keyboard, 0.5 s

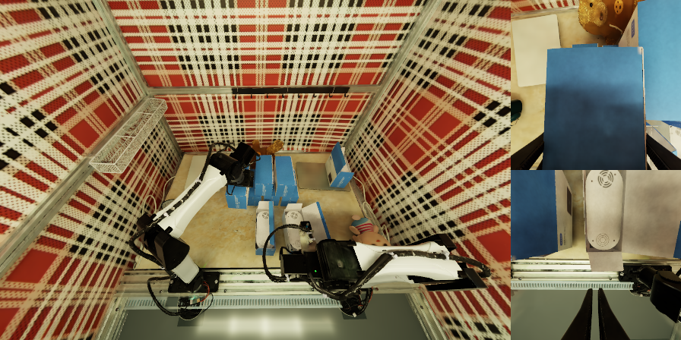R 163 604 100, 2 96 27, 100 -3 3, 9. L -73 560 398, 1 90 44, 100 2 -6, 81. Camera 799, 0 77 63, 100 1 0

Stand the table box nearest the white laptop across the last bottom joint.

R> r1 w1 x9 L> d5 f11 w44 i1 q1 x5
